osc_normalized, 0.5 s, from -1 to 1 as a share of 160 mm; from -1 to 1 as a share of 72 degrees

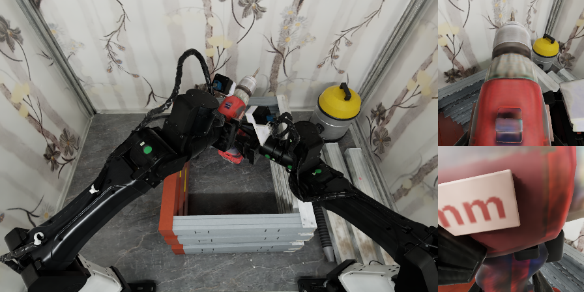R 345 -25 336, 57 82 -5, 82 -57 2, 41. L 329 -7 404, 74 -50 -45, -55 -83 2, 55. Camera -81 20 876, 57 -1 -82, -2 -100 -1

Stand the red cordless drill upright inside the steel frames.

[-0.078, -0.104, -0.046, -0.008, 0.022, 0.003, -0.57, 0.007, 0.002, 0.043, -0.016, -0.012, 0.002, 0.70]
